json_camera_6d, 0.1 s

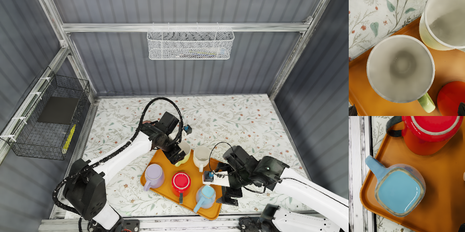R 170 278 725, -46 53 71, 4 -79 62, 97. L 5 149 824, 37 39 84, 53 65 -54, 97. Camera 882, -1 -63 -78
{"right": {"position": [0.170, 0.278, 0.725], "rotation": [-0.886, -0.314, -0.340, 0.042, -0.786, 0.616], "gripper": 0.097}, "left": {"position": [0.005, 0.149, 0.824], "rotation": [0.760, -0.649, -0.037, 0.533, 0.655, -0.536], "gripper": 0.097}}

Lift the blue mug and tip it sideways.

{"right": {"position": [0.175, 0.283, 0.723], "rotation": [-0.895, -0.305, -0.326, 0.033, -0.773, 0.633], "gripper": 0.097}, "left": {"position": [0.005, 0.141, 0.815], "rotation": [0.749, -0.660, -0.062, 0.533, 0.655, -0.535], "gripper": 0.097}}
